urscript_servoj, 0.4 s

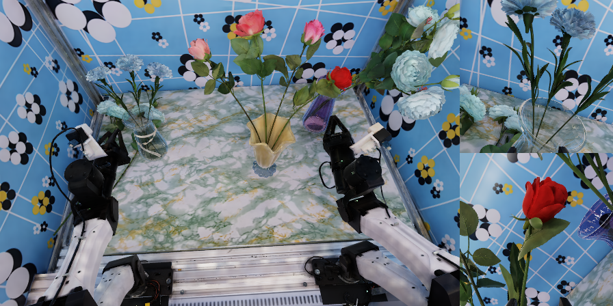R joints 14 56 19 45 15 55, 339 -272 277, 99 -4 16, 11 -55 -83, 27. L joints 11 56 25 30 12 -19, 352 340 259, 100 -1 -1, 0 -94 33, 28. Camera -88 29 827, 53 -1 -85, -5 -100 -2
servoj([0.2425, 0.9700, 0.3400, 0.7933, 0.2662, 0.9515]) # right
rq_move(180) # right
servoj([0.1997, 0.9742, 0.4407, 0.5267, 0.2112, -0.3387]) # left
rq_move(179) # left

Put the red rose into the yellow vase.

servoj([0.0128, 1.3321, 0.3756, 1.2320, -0.2812, 1.1159]) # right
rq_move(178) # right
rq_move(177) # left
